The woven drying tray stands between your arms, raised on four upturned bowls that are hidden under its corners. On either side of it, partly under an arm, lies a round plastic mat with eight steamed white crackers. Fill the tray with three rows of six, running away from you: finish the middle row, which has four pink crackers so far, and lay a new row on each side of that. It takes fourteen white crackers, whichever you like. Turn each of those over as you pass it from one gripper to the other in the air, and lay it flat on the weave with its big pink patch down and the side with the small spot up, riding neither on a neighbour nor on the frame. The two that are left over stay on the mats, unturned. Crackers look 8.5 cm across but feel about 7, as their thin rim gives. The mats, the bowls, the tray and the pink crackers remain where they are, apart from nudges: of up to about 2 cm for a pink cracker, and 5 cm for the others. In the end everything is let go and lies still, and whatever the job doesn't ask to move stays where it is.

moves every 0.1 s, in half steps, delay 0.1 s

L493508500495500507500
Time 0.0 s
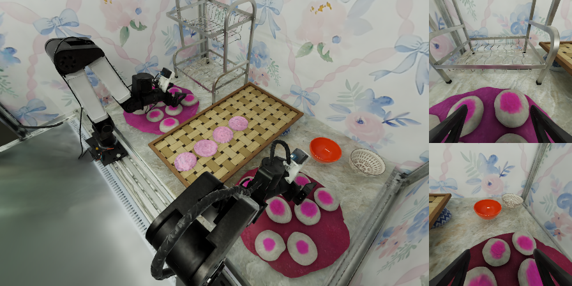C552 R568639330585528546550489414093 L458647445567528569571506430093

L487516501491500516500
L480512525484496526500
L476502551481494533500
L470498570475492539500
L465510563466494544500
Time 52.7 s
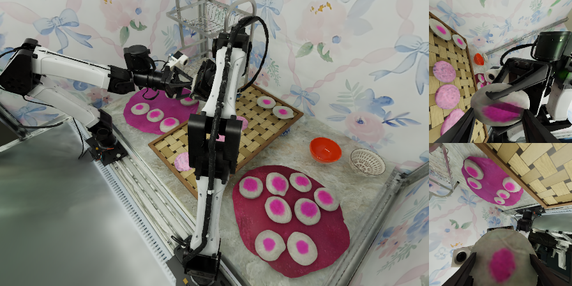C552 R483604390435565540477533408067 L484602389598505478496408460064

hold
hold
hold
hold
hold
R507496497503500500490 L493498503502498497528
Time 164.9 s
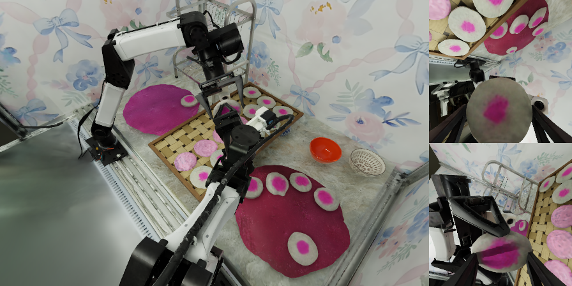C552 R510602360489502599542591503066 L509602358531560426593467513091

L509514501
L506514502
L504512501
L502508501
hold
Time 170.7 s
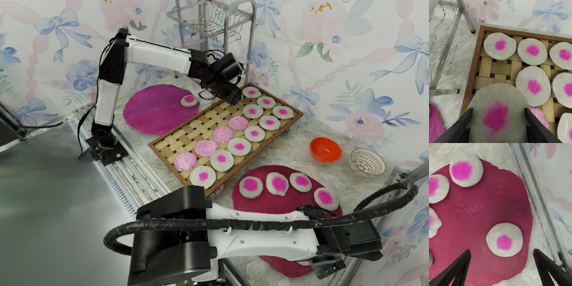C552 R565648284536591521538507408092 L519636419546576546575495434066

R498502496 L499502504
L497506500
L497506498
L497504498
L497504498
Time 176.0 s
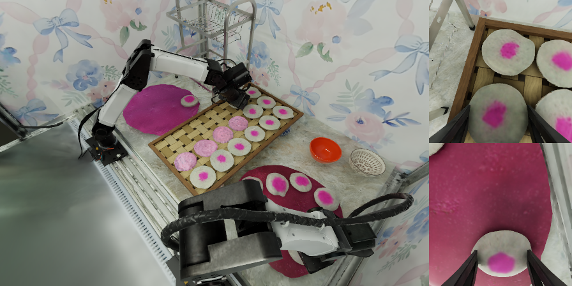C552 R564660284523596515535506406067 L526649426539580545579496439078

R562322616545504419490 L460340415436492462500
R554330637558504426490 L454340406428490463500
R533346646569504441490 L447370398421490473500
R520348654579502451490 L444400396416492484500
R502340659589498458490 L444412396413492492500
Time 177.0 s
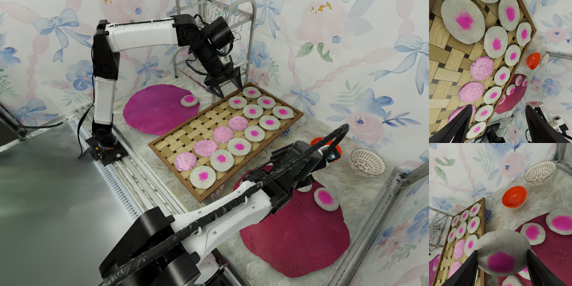C552 R557622339550544575549557434067 L514613394555580477579441485078

R384346594596470510490 L443398398414494514500
R373348579593466515490 L443408398413496522500
R360360562584460520490 L446414400420498526500
R350368548577458523490 L453424405423502529500
R364392528560462519490 L464446420439504527500
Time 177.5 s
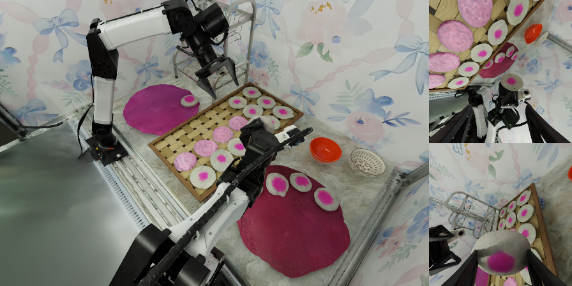C552 R529612357522517596545586475067 L508598379551566445584448515078

R379412514550466513490 L474466433453506525500
R417418502538476505490 L481480437467508518500
R441422497533484499490 L481484440479510512500
R470418493531494495490 L482484453485510507500
R487422491529498494490 L483484468488506506500
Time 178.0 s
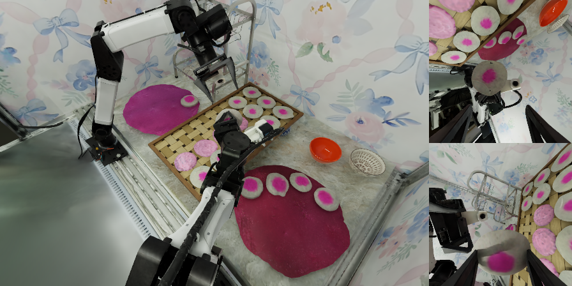C552 R511610360502508600539592491067 L507596370543560433589458519078

R499426492527502493490 L486486482491504506500
R501430491526502491490 L485486487492502504500
R501430491526502491490 L487486488493502503500
R501432491526502491490 L485484487493502503500
R501438491522504493490 L487486488493502503500
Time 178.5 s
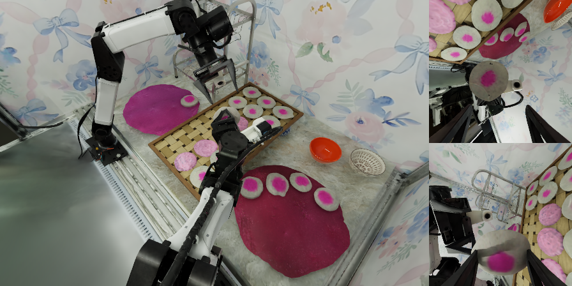C552 R510607360502504600539592496067 L507596369542559431590460520078

R502454494516502494490 L487488491
R502474497510502497490 L490488493
R502490501 L493490495
R503498502 L495490497
L496490499
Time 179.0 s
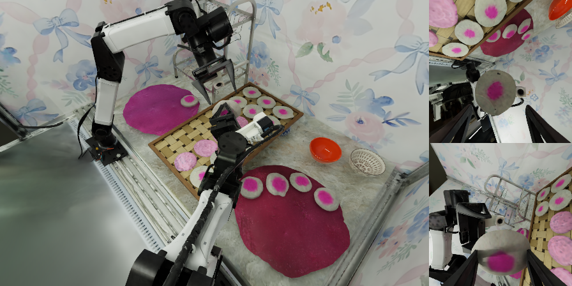C552 R510601359502495600542591503067 L506596368540558429590462520078

R503502502 L497492500
R502504501 L497492500
R503504502 L499496502
R502502501
hold
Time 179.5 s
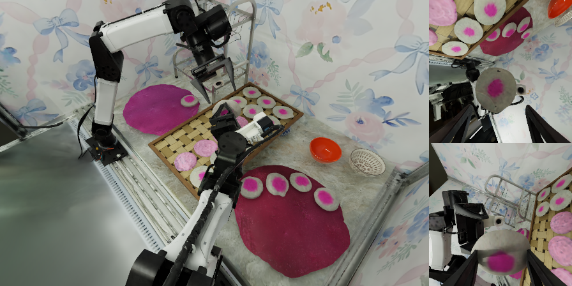C552 R510601359502495600542591503067 L505595367541558429590461520078

hold
hold
L508512486502504504514
L514520470504508508514
L521536456505512511507
L529562452506512516500
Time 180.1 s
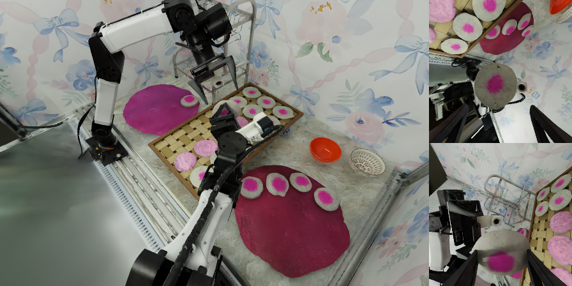C552 R510601359502496600542591503067 L505592363539558428590460516091

L529576467505508521500
L527572480504504518500
L521552495505502511500
L516538499505500506500
L515534503505500506500
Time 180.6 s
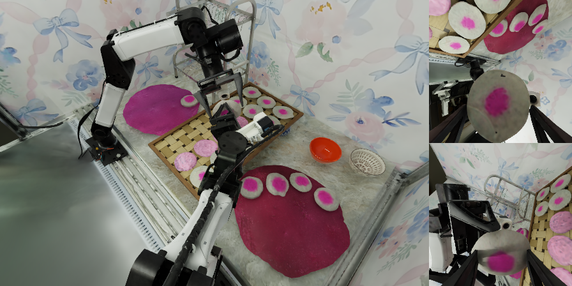C552 R510601359502496600542591503067 L508599357531560426593466512091

L515534503505500506500
L515532503505498506500
L514532505505498506500
L512532504505498506500
L512530504504500505500
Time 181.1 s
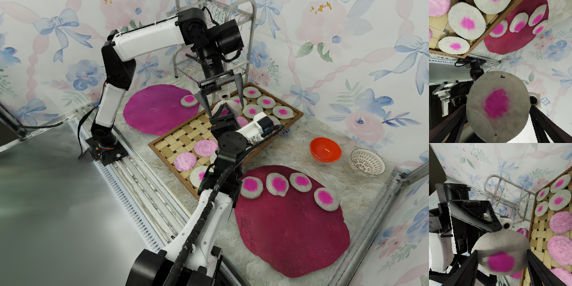C552 R510601359502496600542591502067 L508601357530561427594467511091

L509522504
L505510503
L502498501
L499490502
L498492499
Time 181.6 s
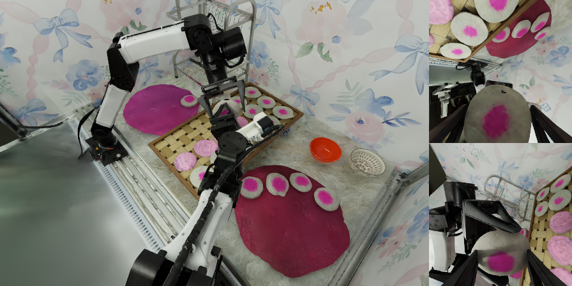C552 R510601359502496600542591503067 L510604358529562427594469511091

L497496500
hold
hold
hold
hold
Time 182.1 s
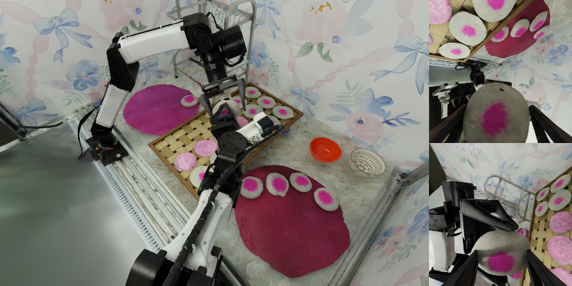C552 R510601359502496600542591503067 L510604358529562427594468511091

hold
hold
hold
L498496499
L498494499
L498494499
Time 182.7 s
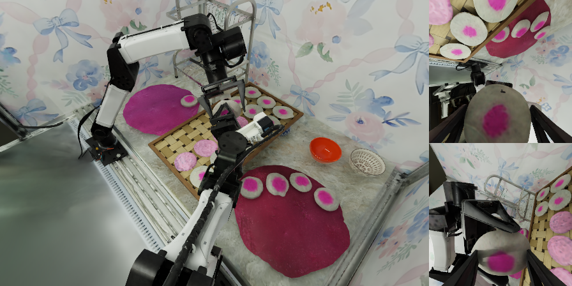C552 R510601359502496600542591503067 L510604358529562427594469511091

L498494499500500500462
L498494499500500500462
L500494500501500498480
L503494500501498498489
L503494500500498497489
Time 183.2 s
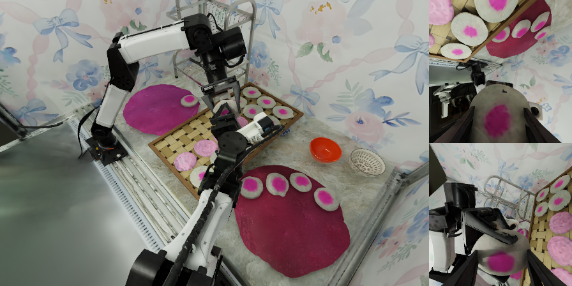C552 R510601359503496600542591502067 L510605358529562427595469511064

L503494500500498497490
L500494500
L500494500
L500494500
L500496500
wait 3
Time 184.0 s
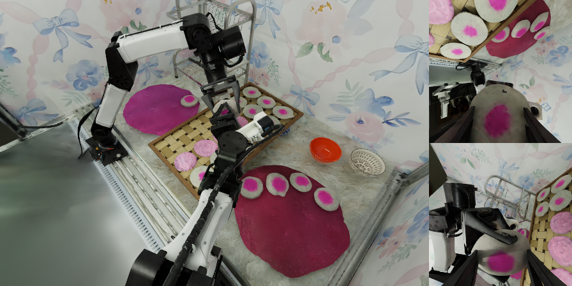C552 R510601359502496600542591503067 L509604358529562428594469511064

R500504500
R500504500
R500504500
R500504500
R500504500
R500504500
R500506500
R503508495496502499527 L503498507501500498490
R505512489495504497527 L502496514505498496490
R542560476473518490518 L509486553525494479490
R574602462451532482500 L511478591545490461490
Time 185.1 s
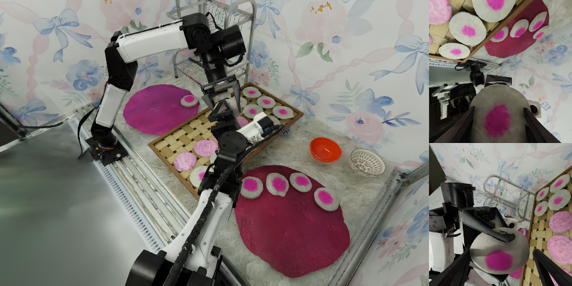C552 R511602359503498600542591500092 L510603358531563429593466511064

R600620463430538477500 L509488607563492454490
R611632471416540477500 L506500612573494454490
R602612477410528478500 L511520599581498459490
R595590477411520476500 L516542588585502467490
R583586466411512480500 L520554586589504472490
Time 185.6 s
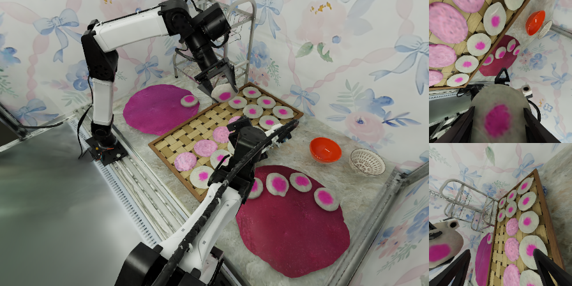C552 R531618355527537589548575455092 L509601376553573457580441498064

R573588456408506484500 L519552583591506476490
R561588445405498489500 L515546582592506477490
R554584438405494491500 L514538584593506480490
R544580428406488497500 L509538583595506484490
R537578421407484503500 L510538586597504488490
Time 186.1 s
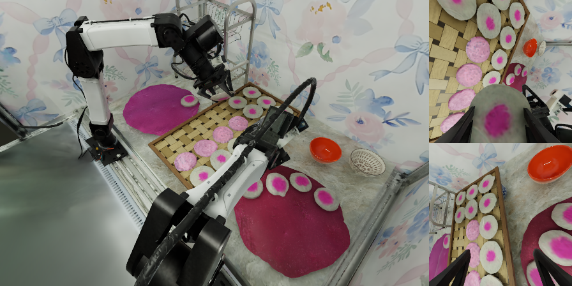C552 R545629351532573560552539424092 L508611386560580492573442464064

R529576415408480508500 L506544585597502495490
R521572412411478515500 L503546588598502501490
R514570412416478518500 L498556585593500510490
R511568412419478523500 L492562583590500515490
R514558429439484520500 L487576567573500522490
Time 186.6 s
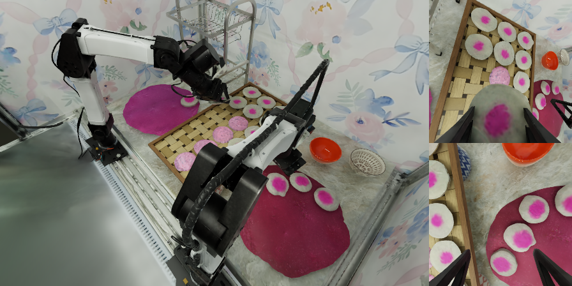C552 R553641342522595522559505420092 L506624397558576528572469438064

R517546448456492517500 L482588553555500527490
R507538456470496515500 L492566549538496522490
R500534463476498513500 L502554546526494519490
R493524468481498509500 L505538538520494514490
R491516474485498507500 L502528528516496512490
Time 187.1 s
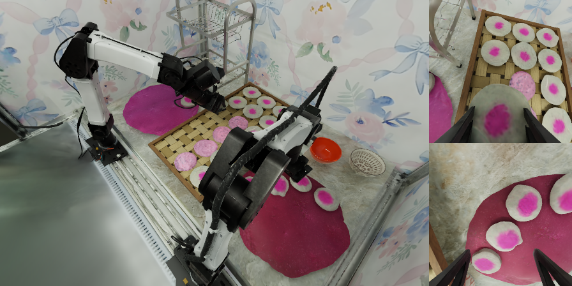C552 R557647337515599507561496421092 L504634402552575541573486433064

R492512477488498506500 L500522524515496510490
R492510480489498505500 L500522524513496512490
R492510480489500505500 L498524523513496512490
R492510480489500505500 L498524523512496511490
R493510483489500505500 L499518519510496510490
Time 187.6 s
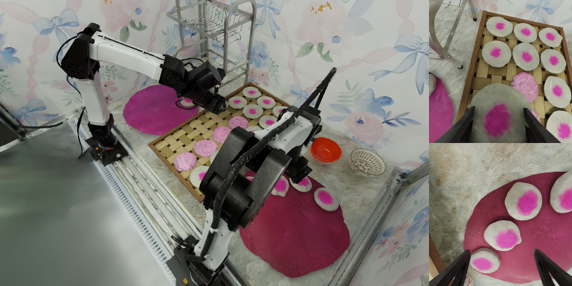C552 R556648336514599505562495422092 L504635403550575544574490433064

R495508487492500504500 L500508514507498505490
R497504490 L500498507
L502494504
L503494500
L503496500
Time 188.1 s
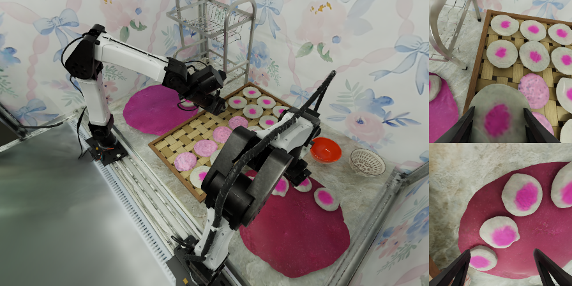C552 R556649334512599501562493422092 L503637405548574547575494434064

L501496498
R500498503
hold
R500498503
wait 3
R500512500508498503500 L511506513500496500490
R497524498513498507500 L521514525499494502490
R493540495515498510500 L529530538499490504490
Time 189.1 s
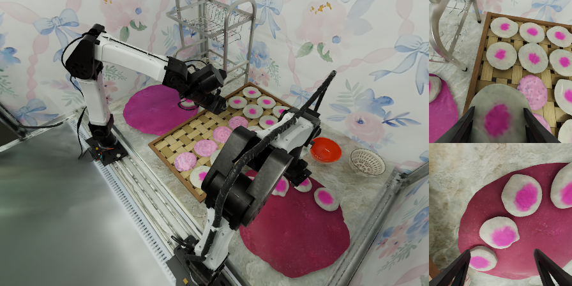C552 R556650334512599502562494422092 L505636407548574548575493435064

R488548496515498513500 L531548542499490509490
R491548506511496513500 L521566532498492513490
R493550510505496513500 L516572522498494516490
R493546510501496513500 L506562509498498513490
R489546505498498513500 L502548504499498512490
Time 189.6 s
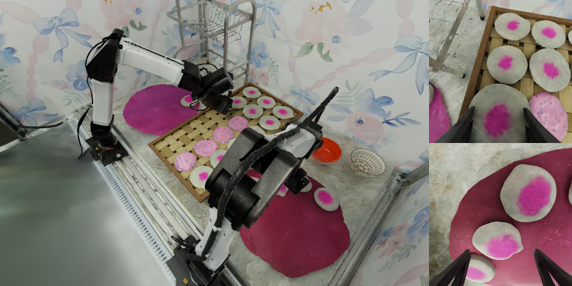C552 R556659333505600504563500422092 L510646413540577550579499439064

R490530503499500509500 L497530500500500507490
R493518503500500507500 L497522500
R493514503501500506500 L497516500
R493512503503500507500 L497516500
R495510504503500507500 L497516500
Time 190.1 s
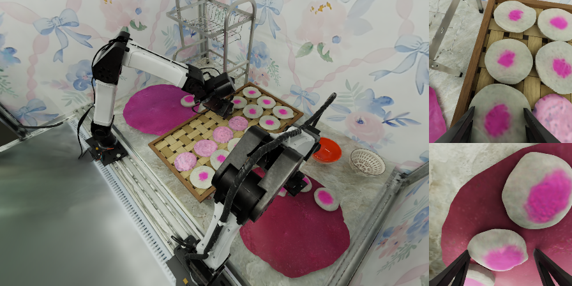C552 R555662332503600502563500422092 L510648413539578549579500439064

R495510504503500507500 L497516500
R495510504 L497516500
R495506504 L497516500
R495504504 L497516500
R496504502 L497512500
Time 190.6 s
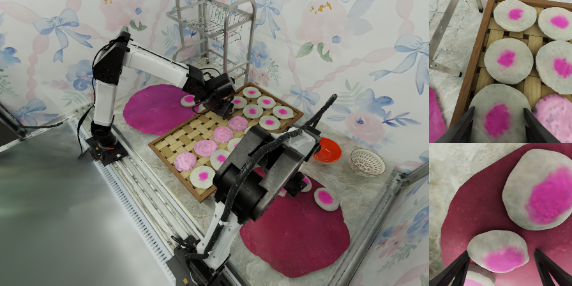C552 R555662332502600503563501422092 L510649413538578549579500439064

R496504502 L497508500
R495504504 L497506500
R496504502 L496504499
R496506502 L496504499
R496504502 L496504499
